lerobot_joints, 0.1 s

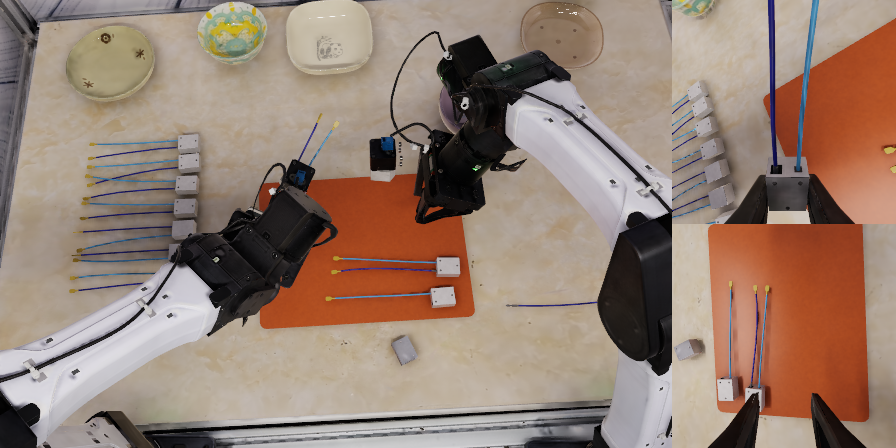R joints 24 118 99 -72 -27 -66, 334 -76 106, -17 41 -90, 98 2 -18, 41. L joints -42 85 51 -31 -27 -12, 297 133 101, 61 6 -79, -33 -89 -32, 24. Camera 6 12 853, 37 4 -93, 1 -100 -4
{"right_j1.pos": 24.0, "right_j2.pos": 118.4, "right_j3.pos": 99.0, "right_j4.pos": -72.0, "right_j5.pos": -26.6, "right_j6.pos": -65.6, "right_grip.pos": 43, "left_j1.pos": -42.5, "left_j2.pos": 84.8, "left_j3.pos": 50.8, "left_j4.pos": -30.6, "left_j5.pos": -27.1, "left_j6.pos": -11.5, "left_grip.pos": 26}

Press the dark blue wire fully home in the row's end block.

{"right_j1.pos": 24.4, "right_j2.pos": 116.0, "right_j3.pos": 93.8, "right_j4.pos": -68.8, "right_j5.pos": -19.7, "right_j6.pos": -65.2, "right_grip.pos": 43, "left_j1.pos": -39.6, "left_j2.pos": 81.9, "left_j3.pos": 49.3, "left_j4.pos": -35.7, "left_j5.pos": -22.7, "left_j6.pos": -24.8, "left_grip.pos": 0}
